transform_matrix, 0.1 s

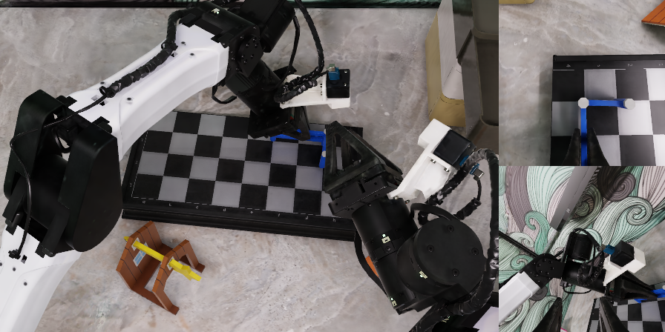R 303 -109 231, 93 35 10, 28 -52 -80, 34. L 415 -79 73, -6 -57 -82, -100 10 0, 5. Camera -24 -11 731, 50 1 -87, 1 -100 -1
right matrix: 0.226 0.283 0.932 0.303 -0.779 -0.522 0.348 -0.109 0.585 -0.804 0.102 0.231; gripper: 0.034
left matrix: -0.079 -0.995 -0.057 0.415 -0.819 0.097 -0.565 -0.079 0.568 0.002 -0.823 0.073; gripper: 0.005

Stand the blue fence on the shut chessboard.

right matrix: 0.227 0.283 0.932 0.303 -0.779 -0.521 0.348 -0.109 0.584 -0.805 0.102 0.231
left matrix: -0.083 -0.995 -0.056 0.413 -0.815 0.100 -0.571 -0.080 0.574 -0.002 -0.819 0.073; gripper: 0.000
